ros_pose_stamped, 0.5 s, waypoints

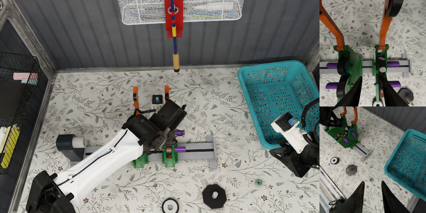R 260 -279 248, 49 44 -75, 67 -75 0, 36. L 350 50 171, 48 0 -88, -1 -100 0, 40. Camera -16 -7 924, 53 7 -85, 2 -100 -7
right_pose: {position: {x: 0.2605, y: -0.2790, z: 0.2483}, orientation: {x: -0.874, y: -0.334, z: -0.331, w: 0.125}}
right_gripper: {position: 0.0359}
left_pose: {position: {x: 0.3499, y: 0.0499, z: 0.1712}, orientation: {x: -0.969, y: 0.006, z: -0.249, w: 0.001}}
left_gripper: {position: 0.0395}

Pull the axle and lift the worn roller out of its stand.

right_pose: {position: {x: 0.2605, y: -0.2790, z: 0.2483}, orientation: {x: -0.874, y: -0.334, z: -0.331, w: 0.126}}
right_gripper: {position: 0.0362}
left_pose: {position: {x: 0.3708, y: 0.0250, z: 0.1748}, orientation: {x: -0.955, y: -0.012, z: -0.295, w: 0.006}}
left_gripper: {position: 0.0404}
